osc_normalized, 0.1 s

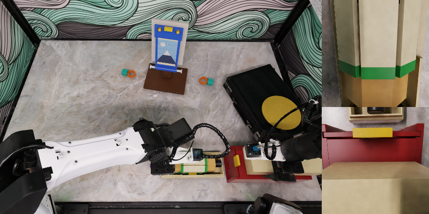R 152 -317 117, 2 25 -97, 100 -1 2, 93. L 158 -34 51, 1 -22 -98, -100 -1 -1, 35. Camera 11 -5 708, 47 -1 -88, 0 -100 1

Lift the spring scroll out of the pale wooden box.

[0.000, 0.000, 0.000, 0.000, 0.000, 0.000, -1.00, 0.000, 0.000, 0.000, 0.000, 0.000, 0.000, 0.23]
